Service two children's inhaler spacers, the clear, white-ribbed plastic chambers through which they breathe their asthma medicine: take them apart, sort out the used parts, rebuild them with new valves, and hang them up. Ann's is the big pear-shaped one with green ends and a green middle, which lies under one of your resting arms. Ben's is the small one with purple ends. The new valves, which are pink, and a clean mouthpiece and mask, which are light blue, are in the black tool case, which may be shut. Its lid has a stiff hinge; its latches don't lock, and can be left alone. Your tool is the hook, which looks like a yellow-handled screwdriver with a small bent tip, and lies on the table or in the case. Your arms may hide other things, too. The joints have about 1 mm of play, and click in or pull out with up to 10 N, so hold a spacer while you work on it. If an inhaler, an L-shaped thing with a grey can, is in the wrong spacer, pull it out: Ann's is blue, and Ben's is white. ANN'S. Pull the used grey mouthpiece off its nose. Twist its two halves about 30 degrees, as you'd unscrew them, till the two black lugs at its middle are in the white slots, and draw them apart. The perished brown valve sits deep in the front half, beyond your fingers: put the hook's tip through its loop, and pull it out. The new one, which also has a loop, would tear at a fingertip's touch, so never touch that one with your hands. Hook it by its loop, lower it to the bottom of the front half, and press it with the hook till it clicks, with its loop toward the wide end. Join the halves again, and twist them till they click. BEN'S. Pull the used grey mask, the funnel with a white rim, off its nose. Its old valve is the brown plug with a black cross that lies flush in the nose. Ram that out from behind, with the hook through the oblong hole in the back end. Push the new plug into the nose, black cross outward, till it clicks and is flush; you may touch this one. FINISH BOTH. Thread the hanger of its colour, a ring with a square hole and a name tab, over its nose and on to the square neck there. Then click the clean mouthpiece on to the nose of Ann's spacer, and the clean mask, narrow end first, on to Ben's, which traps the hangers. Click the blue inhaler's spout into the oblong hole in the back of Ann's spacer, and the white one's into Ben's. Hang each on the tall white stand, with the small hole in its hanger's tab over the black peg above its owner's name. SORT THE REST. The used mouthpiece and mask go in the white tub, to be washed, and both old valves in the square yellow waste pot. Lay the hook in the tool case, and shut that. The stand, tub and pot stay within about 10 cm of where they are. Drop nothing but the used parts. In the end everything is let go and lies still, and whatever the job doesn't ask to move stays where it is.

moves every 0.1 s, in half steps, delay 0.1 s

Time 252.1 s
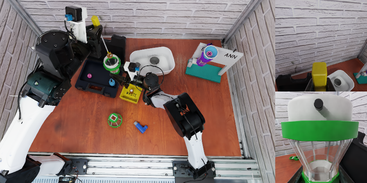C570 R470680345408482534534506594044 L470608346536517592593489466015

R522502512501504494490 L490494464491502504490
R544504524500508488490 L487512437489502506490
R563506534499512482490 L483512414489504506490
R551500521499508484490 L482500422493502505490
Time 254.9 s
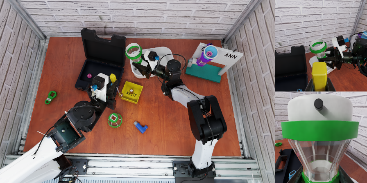C570 R497679359412500548548497588044 L482648315542516589591494459015

L536542517
L537548519
L541548522
L532540516
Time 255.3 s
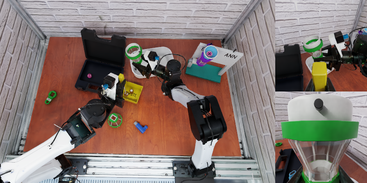C570 R497679359412500548548497588044 L489654319542515589591494458015

L534552516503498507490
L534550516503498505490
L530566516
L521580510503500505490
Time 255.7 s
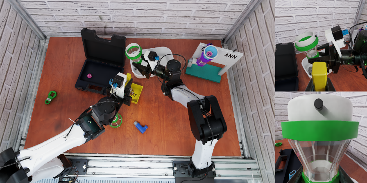C570 R497679359412500548548497588044 L496663323542516589591495458015

L504582499
L499576494
L497562493504500503490
L497548493
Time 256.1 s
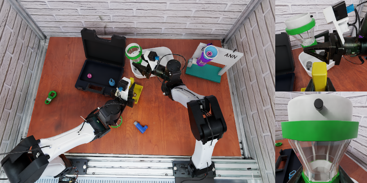C570 R497679359412500548548497588044 L497676323542517589591496458015

L495540493503500505490
L495540493
L495540493499500508490
L496538491499500508490
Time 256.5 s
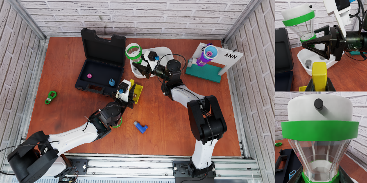C570 R497679359412500548548497588044 L497680324542515589591495458015

L494536491499500508490
L494538491499500508490
L494542491498500510490
L494542491498500510490
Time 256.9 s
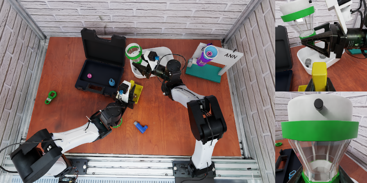C570 R497679359412500548548497588044 L497681323542515589591495458015

L494536491498500510490
L494530491499500508490
L494524489499500508490
L494524489499500508490
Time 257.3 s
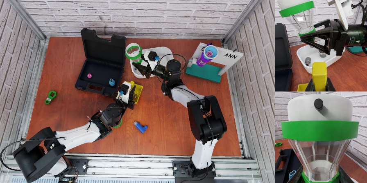C570 R497679359412500548548497588044 L497683324542515589591495458015

L494526491496500509490
L492528490496500509490
L493524493496500509490
L497518493497500508490
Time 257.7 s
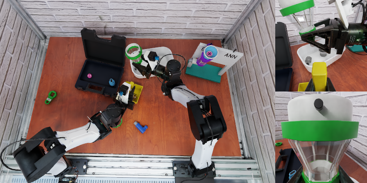C570 R497679359412500548548497588044 L496685323542515589591496458015

L498510498
L500508498
L498508500
L498506500
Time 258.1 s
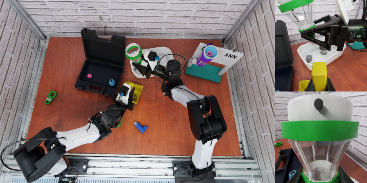C570 R497679359412500548548497588044 L496686322542517589591498458015

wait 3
L493502503
L487502506
L480500509
L472498511
L465492514
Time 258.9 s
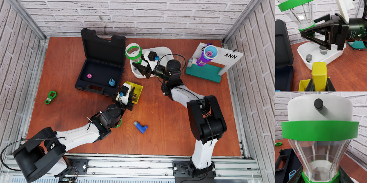C570 R497679359412500548548497588044 L495686323542517589591497458015

L465486514
L474462510
L487432504
L498428502505504495490
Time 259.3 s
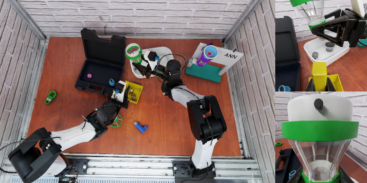C570 R497679359412500548548497588044 L490686325539522589591500460015

L503438505507504493490
L505458507507502493490
L503468507505502495490
L503466507505502493490
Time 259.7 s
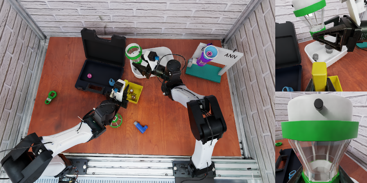C570 R497679359412500548548497588044 L490683324540521589591500459015

L503464507507502493490
L503462507508502491490
L503466505507500493490
L502474502505500493490
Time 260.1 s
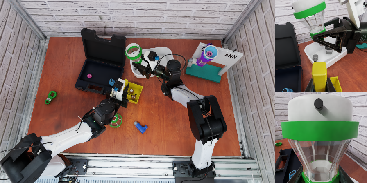C570 R497679359412500548548497588044 L490680325541520589591499458015

L502484500
L502494500
hold
hold
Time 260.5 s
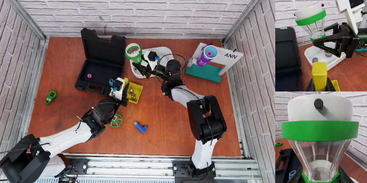C570 R497679359412500548548497588044 L490679325541518589591498458015

hold
hold
hold
hold
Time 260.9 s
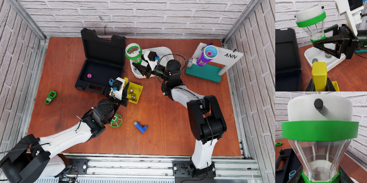C570 R497679359412500548548497588044 L490678325541517590591498458015

hold
L491474503
L483446505500496502490
L481440507
L457458515500492502490
L433496522495488507490
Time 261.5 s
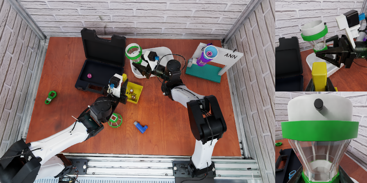C570 R497679359412500548548497588044 L488668326541513591591497460015

L418522528490484510490
L416526528490484510490
L416528526490488508490
L420532524490488508490
